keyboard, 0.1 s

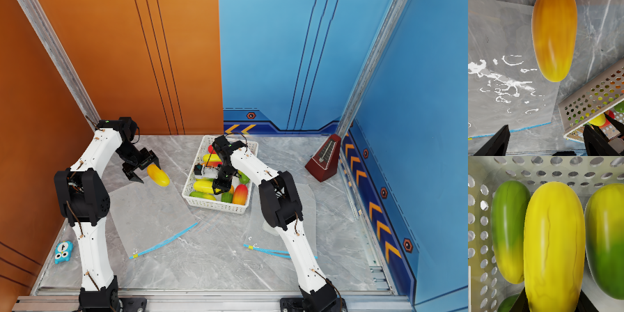R -61 839 550, -34 94 -2, 11 6 99, 40. L -314 763 565, 32 95 1, 74 -26 62, 78. Camera 890, 1 76 65, 100 -1 0

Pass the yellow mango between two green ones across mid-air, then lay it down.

R> a1 r22 s5 i1 e2 j2 x11 L> d5 r16 s20 i4 e3 l3 x1
